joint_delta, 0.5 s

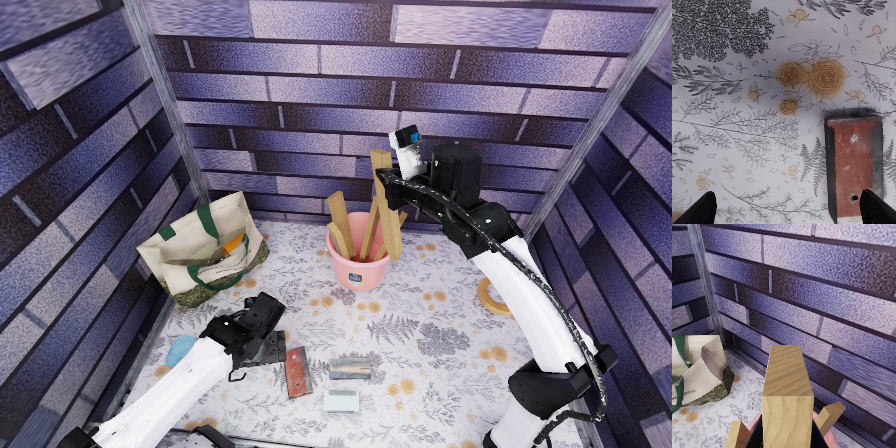R joints 30 100 125 -37 -1 -3, 432 -55 486, 85 49 -20, 51 -86 5, 18. L joints -29 64 49 -60 -12 -37, 209 230 115, 32 7 -94, 18 -98 -1, 88. Camera -115 51 885, 70 -1 -71, -1 -100 1

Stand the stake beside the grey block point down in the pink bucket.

R501565405861522508482 L562488507486526573501
